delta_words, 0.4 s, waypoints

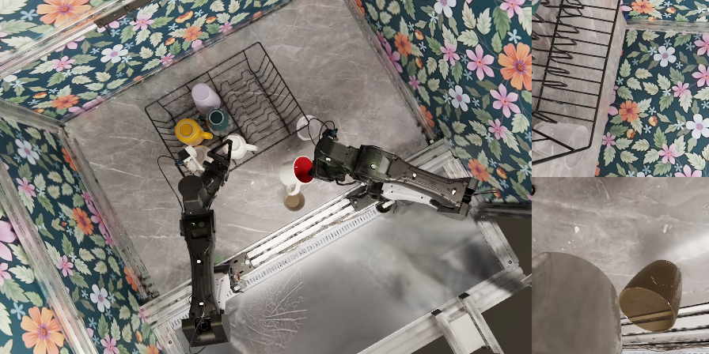R 138 1012 68, -48 87 -12, 87 46 -16, 6. L -114 959 127, 40 35 85, 16 -94 31, 91. Camera 1216, 0 100 5, 100 0 0

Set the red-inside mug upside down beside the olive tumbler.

R left 79 up 20 away 33 tipaway 6 ccw 3 tipleft 19 close 6 L right 7 up 22 near 9 tipaway 9 cw 11 tipright 9 open 1
